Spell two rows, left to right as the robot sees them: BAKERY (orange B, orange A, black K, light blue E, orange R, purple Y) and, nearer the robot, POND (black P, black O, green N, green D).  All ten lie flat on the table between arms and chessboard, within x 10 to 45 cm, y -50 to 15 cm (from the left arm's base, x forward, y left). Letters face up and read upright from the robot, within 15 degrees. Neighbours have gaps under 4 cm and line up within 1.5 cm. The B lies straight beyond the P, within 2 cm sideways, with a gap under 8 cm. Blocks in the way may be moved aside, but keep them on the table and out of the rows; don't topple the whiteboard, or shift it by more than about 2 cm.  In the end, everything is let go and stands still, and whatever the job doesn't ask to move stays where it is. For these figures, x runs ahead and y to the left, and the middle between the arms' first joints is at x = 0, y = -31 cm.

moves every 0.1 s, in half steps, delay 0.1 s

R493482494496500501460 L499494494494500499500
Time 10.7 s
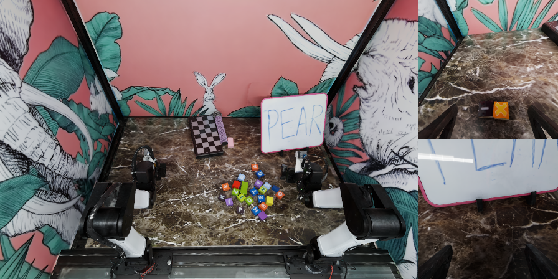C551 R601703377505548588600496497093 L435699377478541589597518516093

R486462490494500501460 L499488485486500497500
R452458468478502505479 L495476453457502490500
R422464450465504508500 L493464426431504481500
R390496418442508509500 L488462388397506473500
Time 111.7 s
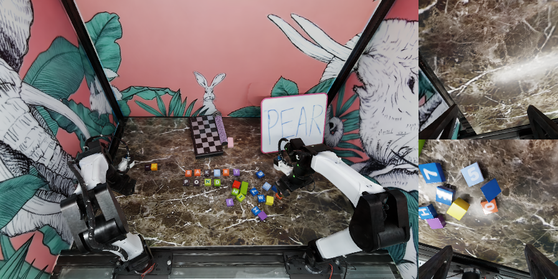C551 R584694341500600498589501545092 L415695341502600508594500466092

hold
hold
hold
hold
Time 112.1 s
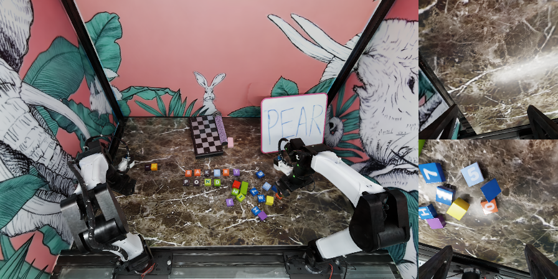C551 R584694341500600498589501545093 L415695341502600508594500466092

done
